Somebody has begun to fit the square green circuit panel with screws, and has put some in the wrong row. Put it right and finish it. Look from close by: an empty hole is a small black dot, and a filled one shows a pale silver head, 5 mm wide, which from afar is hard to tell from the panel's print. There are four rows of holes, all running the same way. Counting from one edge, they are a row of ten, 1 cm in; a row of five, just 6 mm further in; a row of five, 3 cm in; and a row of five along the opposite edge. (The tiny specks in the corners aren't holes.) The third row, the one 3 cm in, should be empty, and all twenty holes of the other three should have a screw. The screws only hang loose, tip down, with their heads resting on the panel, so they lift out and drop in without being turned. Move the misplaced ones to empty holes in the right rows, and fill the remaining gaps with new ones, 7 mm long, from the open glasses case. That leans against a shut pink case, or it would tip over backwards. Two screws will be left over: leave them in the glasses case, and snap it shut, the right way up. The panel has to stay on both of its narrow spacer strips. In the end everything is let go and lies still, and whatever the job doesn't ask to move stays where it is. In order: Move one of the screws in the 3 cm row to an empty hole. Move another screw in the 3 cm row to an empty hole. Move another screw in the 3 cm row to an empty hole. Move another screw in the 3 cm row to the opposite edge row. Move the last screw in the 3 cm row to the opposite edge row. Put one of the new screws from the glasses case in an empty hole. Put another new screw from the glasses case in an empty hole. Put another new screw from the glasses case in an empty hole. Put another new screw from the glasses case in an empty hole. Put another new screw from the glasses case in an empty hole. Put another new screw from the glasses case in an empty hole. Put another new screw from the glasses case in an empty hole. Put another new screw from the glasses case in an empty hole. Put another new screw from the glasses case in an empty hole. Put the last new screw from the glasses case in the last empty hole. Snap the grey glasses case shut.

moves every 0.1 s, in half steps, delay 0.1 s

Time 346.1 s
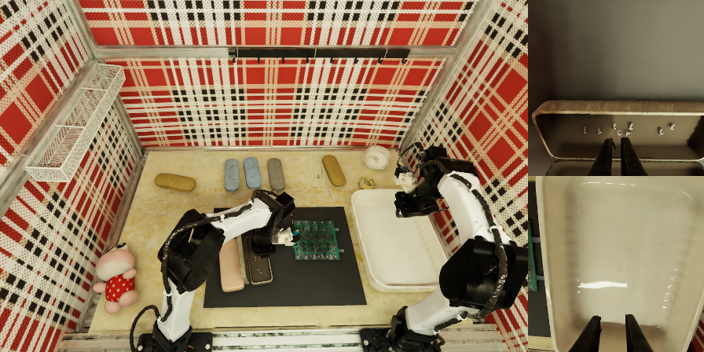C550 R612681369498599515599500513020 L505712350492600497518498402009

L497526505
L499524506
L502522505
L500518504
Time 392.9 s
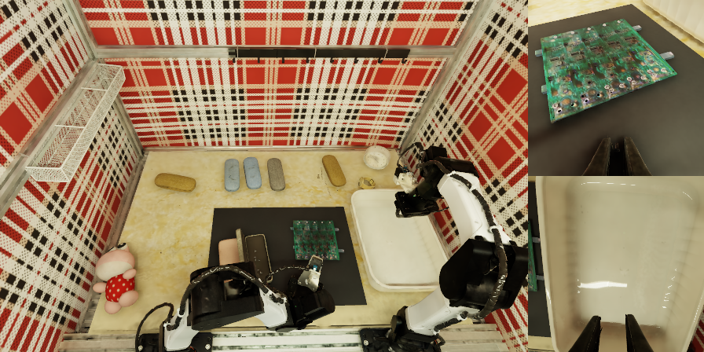C550 R612681369498599515599500513020 L547719337534549580592503460011

L501502498499500502495
L501502498499502502495
L501502498499502502495
hold
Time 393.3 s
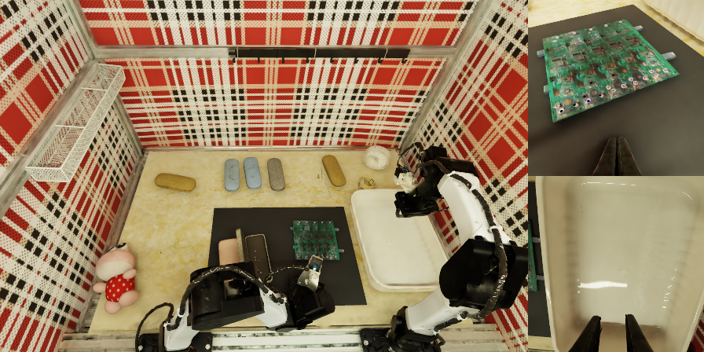C550 R612681369498599515599500513020 L547719337533549581592503460003

hold
hold
L501502498498502499507
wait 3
L504482500500500496500
L511462501501500489500
L513452502502500487500
L514442502503500484500
L508426506498508495500
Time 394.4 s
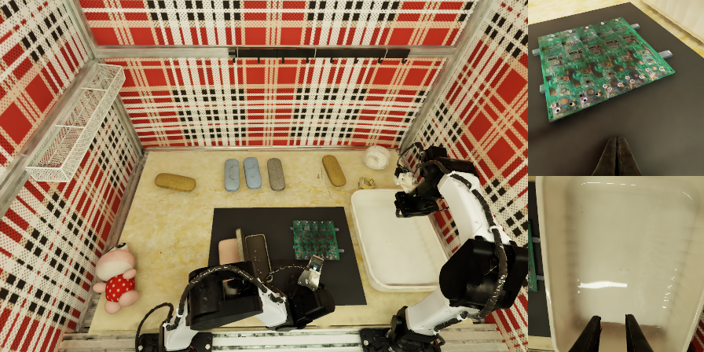C550 R612681369498599515599500513020 L547719336535551579591502458003

L501412512492516507500
L497414516488522516500
L494428517486526524500
L489462510484530532500
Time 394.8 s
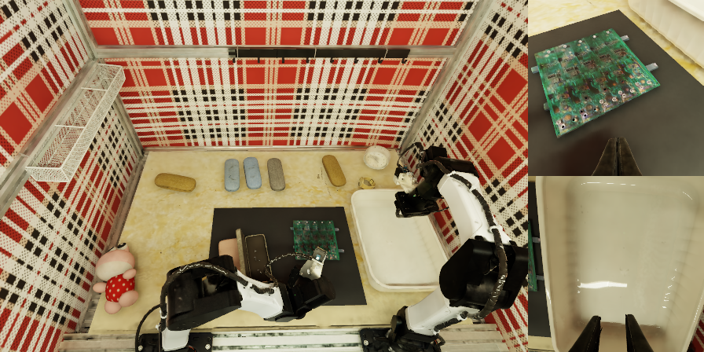C550 R612681369498599515599500513020 L548709338540557572587501451003

L480484504481534540500
L478488505481536540500
L480480506482536538500
L483472507483536534500
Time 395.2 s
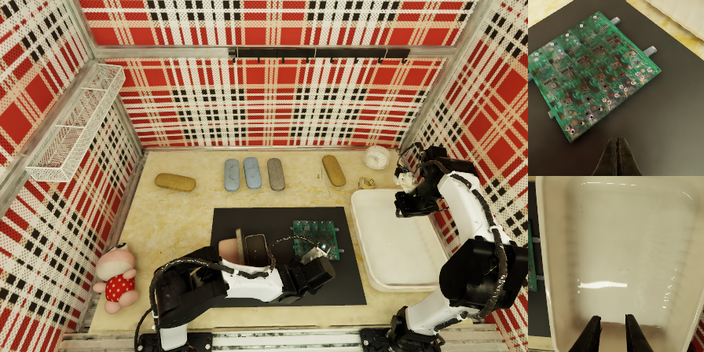C550 R612681369498599515599500513020 L546709339538573557577509437003

L483470507484536532500
L481474507483536534500
L479482507483538536500
L477492507482538538500
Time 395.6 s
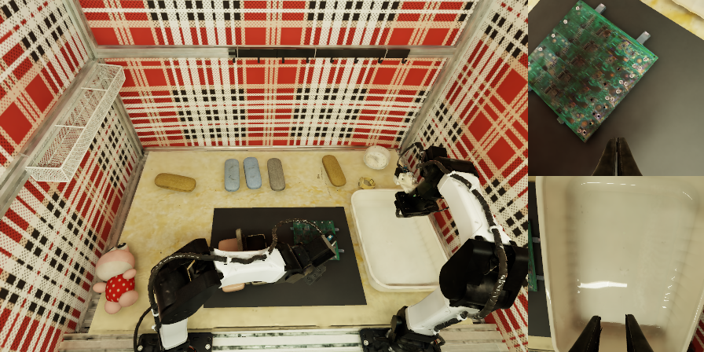C550 R612681369498599515599500513020 L545705342535585540561511422003

L471504504480538541500
L469506500479538543500
L470504503480538541500
L470500503480538541500
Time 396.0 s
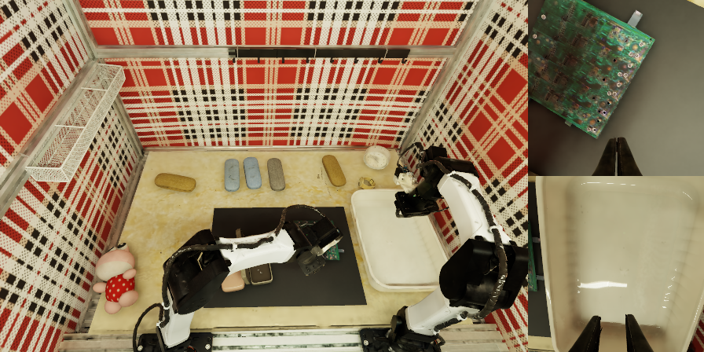C550 R612681369498599515599500513020 L544705343526593525547511412003

L468498502480538541500
L466498501479538543500
L463498498477538542500
L461504499477538542500
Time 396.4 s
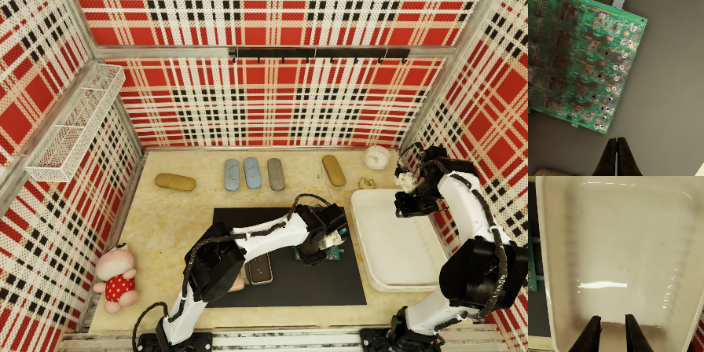C550 R612681369498599515599500513020 L543705346512599509527506404003

L459508498476538544500
L461518499483528536500
L461524499490520526500
L461520497494512517500
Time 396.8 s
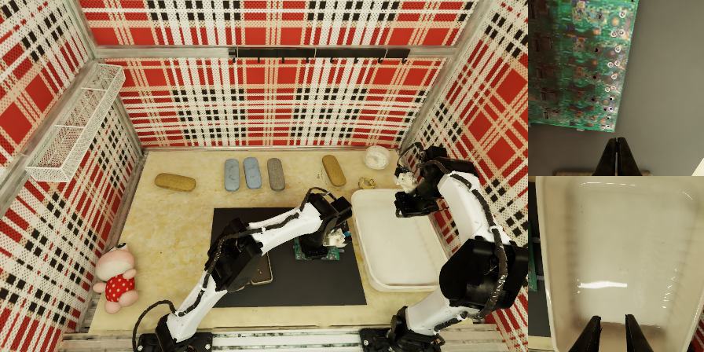C550 R612681369498599515599500513020 L542708347498600499512499401003

L471516504499506511500
L480518506500504509500
L483520507503502508500
L487522509504502506500
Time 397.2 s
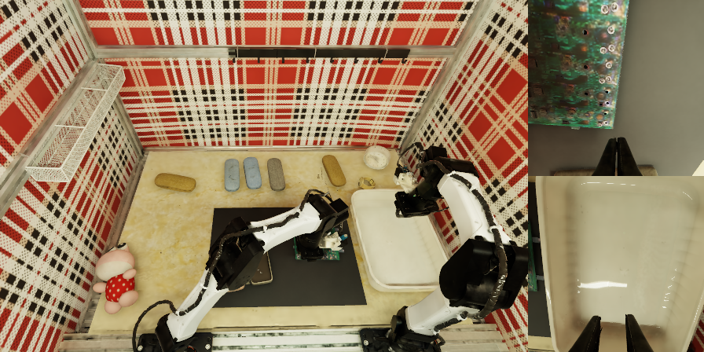C550 R612681369498599515599500513020 L540709347496600497510498401003

L489524510504502506500
L489524513504502506500
L491518514505502504500
L490512511505502504500
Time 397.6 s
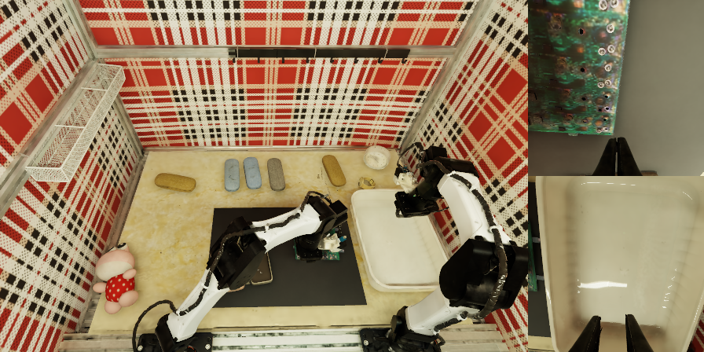C550 R612681369498599515599500513020 L540712347495600497510497401003

L489508510505500504500
L489506508505500504500
L489504508505500504500
L489504508505500504500
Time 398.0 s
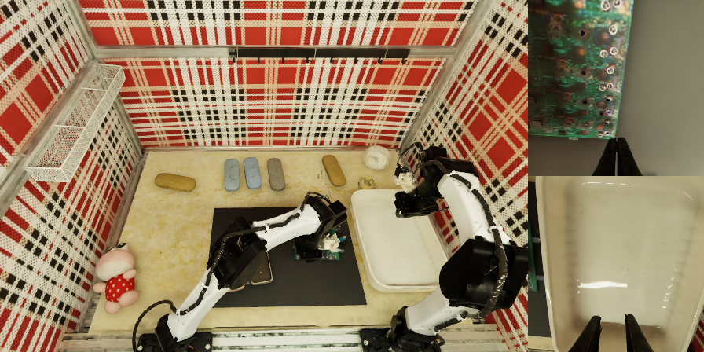C550 R612681369498599515599500513020 L540713347495600497510497401003

L489502508505500504500
L492500507
L495498506
L496498503
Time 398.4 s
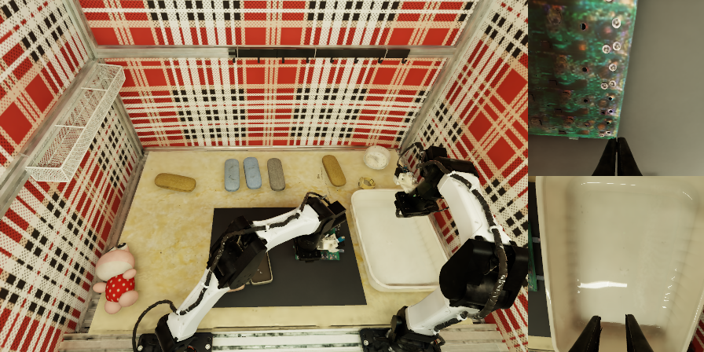C550 R612681369498599515599500513020 L539714348494600497510498401003

hold
hold
hold
L502496501
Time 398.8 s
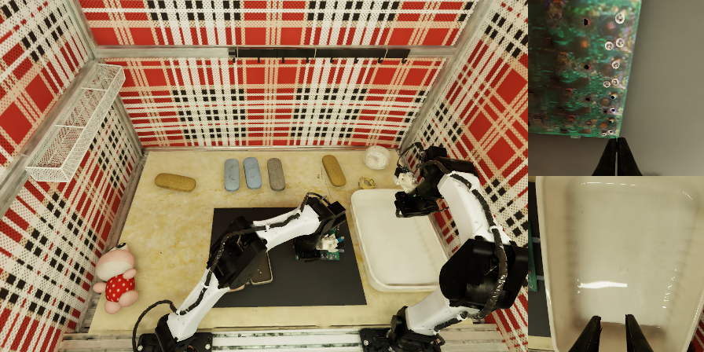C550 R612681369498599515599500513020 L538714348493600498510499400003

L503496499
L502496501
L502496501
L502496501
L503496499
L502496501
hold
L502496501
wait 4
L500502504
L497508505
L496512509
L494514508
L495518506
L495520502
L496518498
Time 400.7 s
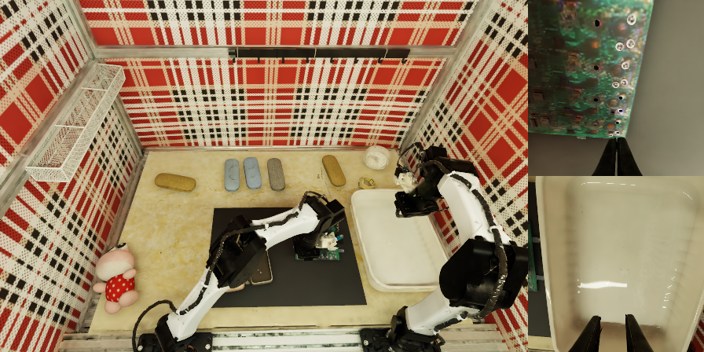C550 R612681369498599515599500513020 L538714350494600499510500400003

L495518496
L495516496
L495516496
L495516496
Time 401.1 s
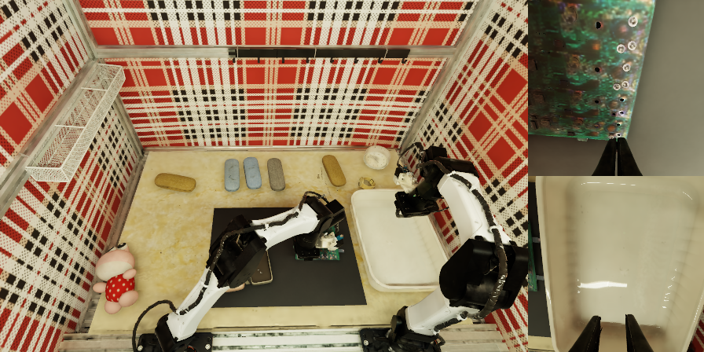C550 R612681369498599515599500513020 L538715350495600499510500400003

L495514496
L496510498
L498508499
L500506500
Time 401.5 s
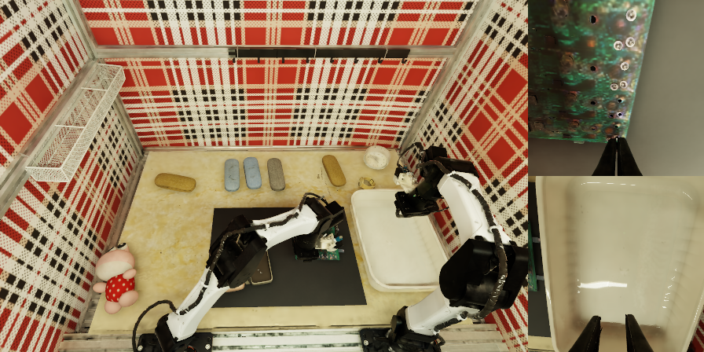C550 R612681369498599515599500513020 L538716350494600499510499400003

L500504500
L498504499
L498504499
L498504499
L498504499
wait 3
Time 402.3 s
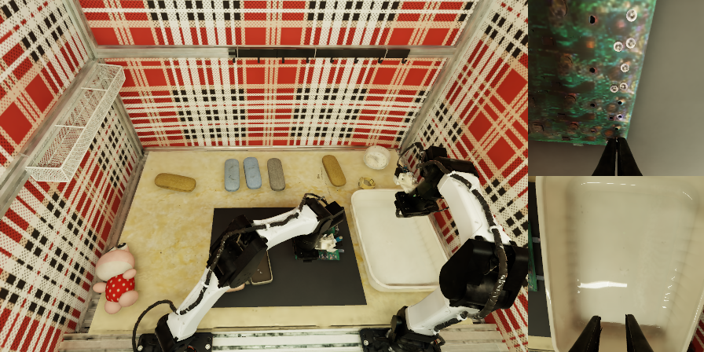C550 R612681369498599515599500513020 L538716350494600499510499400003

hold
L500506500499508502500
L500512500497516501500
L500512500497514501500
L502508501500510500500
L503502504
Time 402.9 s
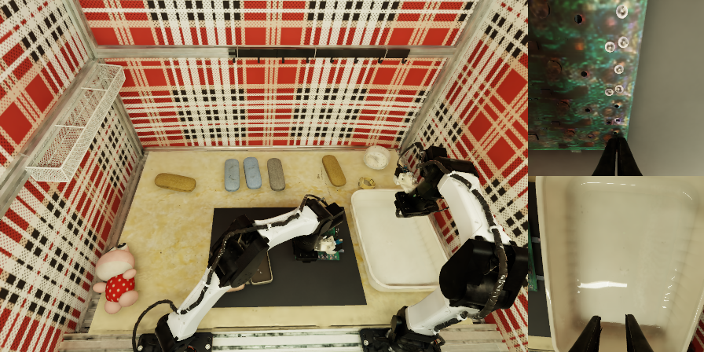C550 R612681369498599515599500513020 L537718349493600498504498400003

hold
hold
hold
hold
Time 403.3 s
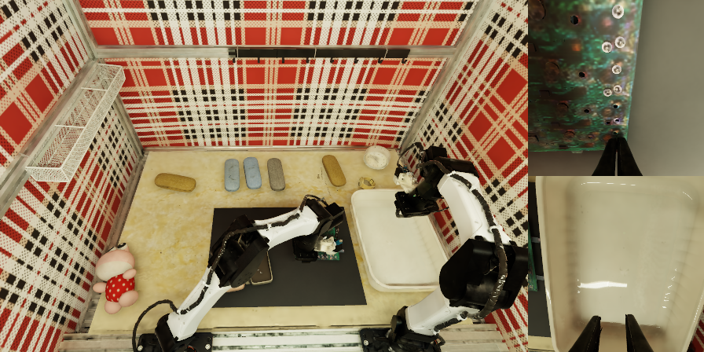C550 R612681369498599515599500513020 L537718349493600498503498400003

hold
hold
hold
hold
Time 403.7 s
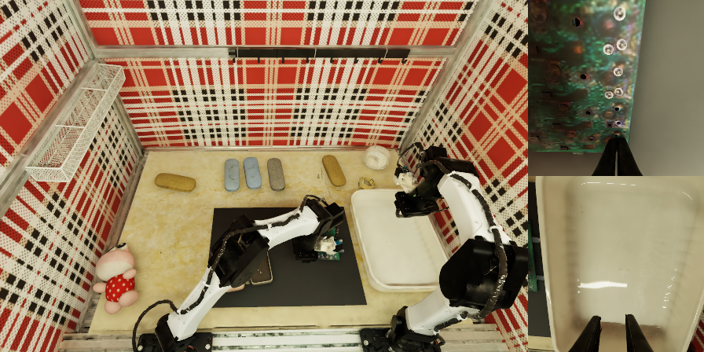C550 R612681369498599515599500513020 L538718350493600498503499400003

hold
L500500500501500498514
L500500500501500498506
hold
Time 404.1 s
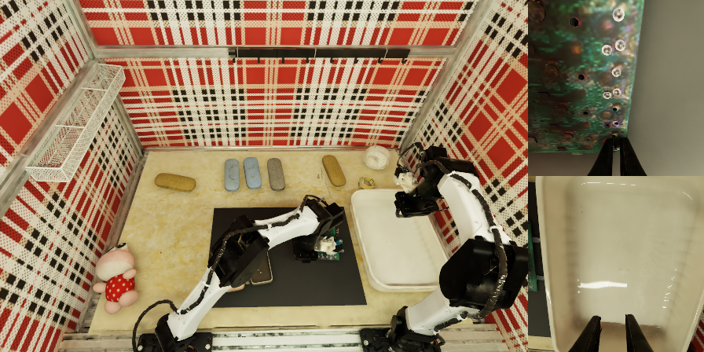C550 R612681369498599515599500513020 L538718349493600498502498400010

hold
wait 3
L502476501502500496500
L505456504506498492500
L506450505507498490500
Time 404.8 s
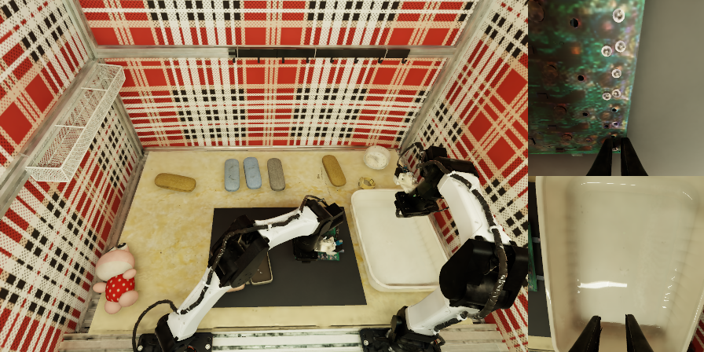C550 R612681369498599515599500513020 L538718350493600499502499400009

L510442507509500486500
L481430511507496495500
L454422513503492504500
L444424511501492507500
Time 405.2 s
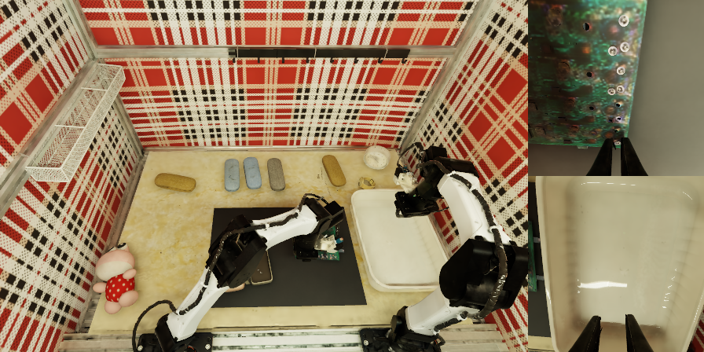C550 R612681369498599515599500513020 L537715351495600500504500400009

L425434508498492513500
L417440506500492513500
L411444504499494515500
L403454502498494517500
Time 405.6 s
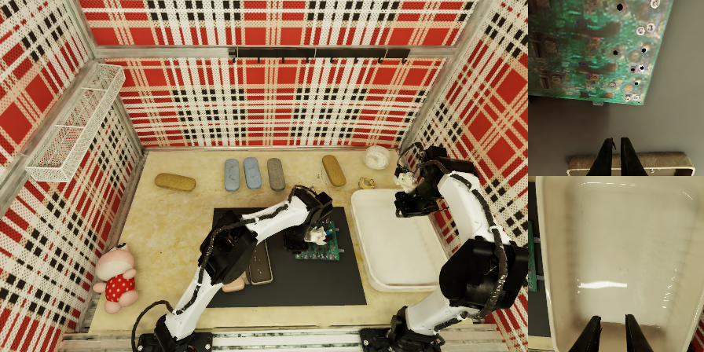C550 R612681369498599515599500513020 L525710354488599498510499400009

L405462503498494517500
L409468500497494516500
L436468498499496511500
L448472497500498509500
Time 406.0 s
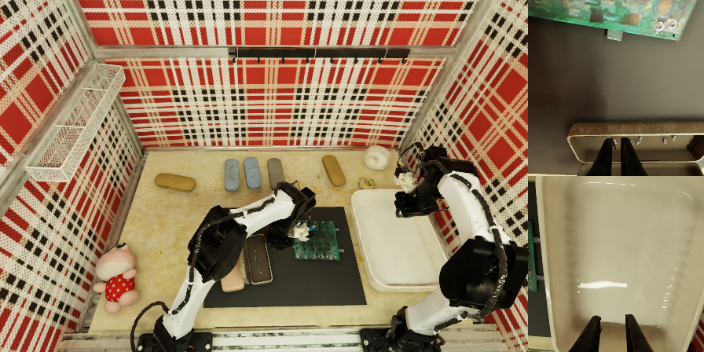C550 R612681369498599515599500513020 L513710355481598495514498401009

L456476494500498509500
L456478494499498511500
L459478498500496509500
L465476499501496507500
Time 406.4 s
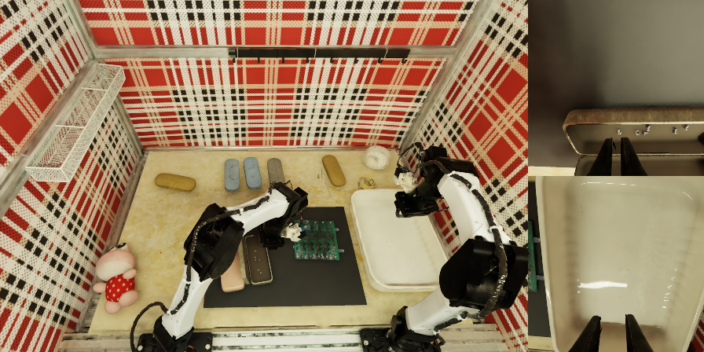C550 R612681369498599515599500513020 L506712356475597494516498401009

L474478494501498507500
L482480491
L485484490
L486488491
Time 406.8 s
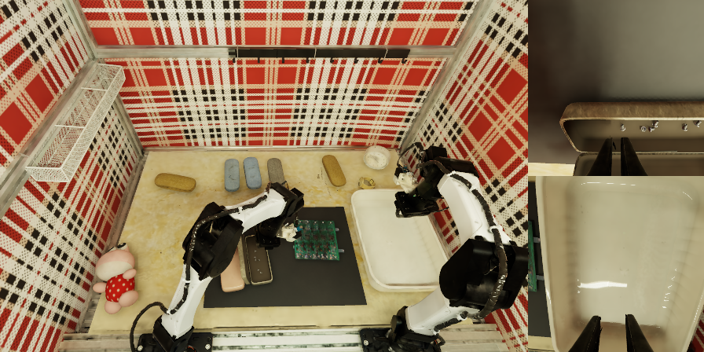C550 R612681369498599515599500513020 L503713355472596492517497401009

L491486496
L496478500
L498472504
L498468504
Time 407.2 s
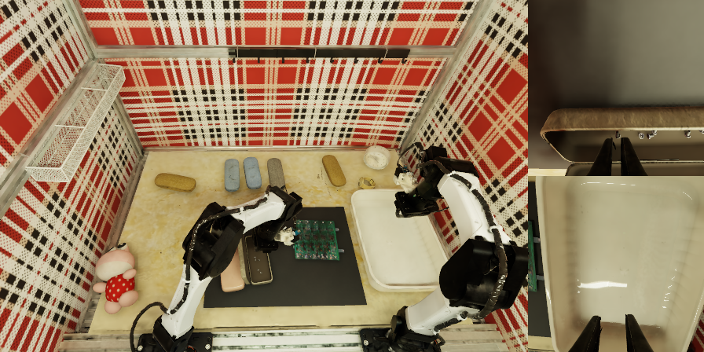C550 R612681369498599515599500513020 L502716354471595492517496402009

L499468502
L497468501
L497468501
L496470498
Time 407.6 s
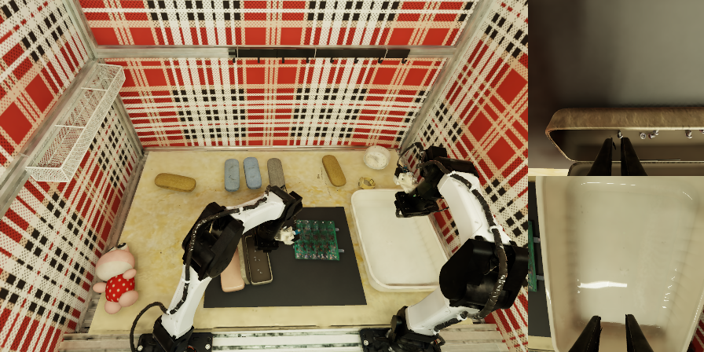C550 R612681369498599515599500513020 L503715355472596493517498401009

L495480497
L495492496
L495500496
hold
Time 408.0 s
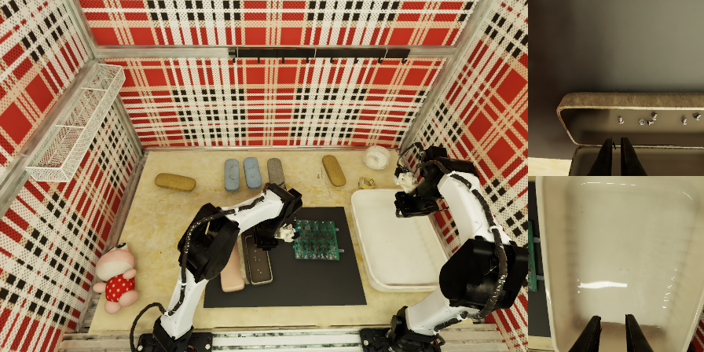C550 R612681369498599515599500513020 L502711355473596494517499401009

hold
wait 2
L497514501
L494524499
L492530498
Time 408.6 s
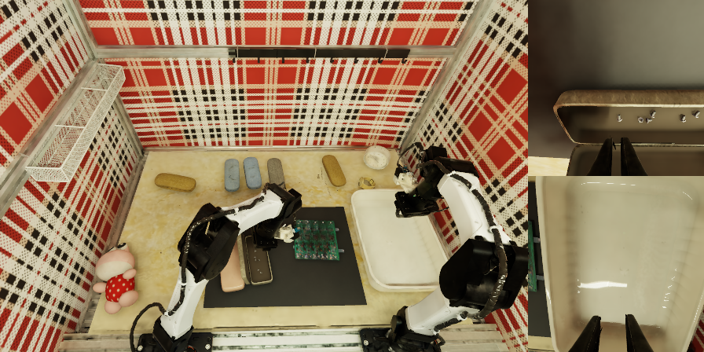C550 R612681369498599515599500513020 L502712354472596494517498401009

L492532498
L497528501
L499526502
L499526502
